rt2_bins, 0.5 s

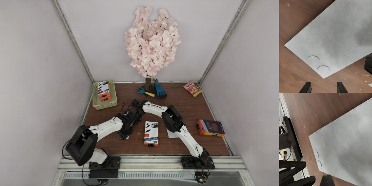R 235 155 33, -56 57 -59, 46 -38 -80, 2. L 169 174 40, -2 0 -100, 63 -78 -1, 35. Camera -120 59 887, 64 2 -77, 0 -100 -2

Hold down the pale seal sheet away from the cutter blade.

0 127 128 126 128 128 128 249 129 130 122 129 128 128 159
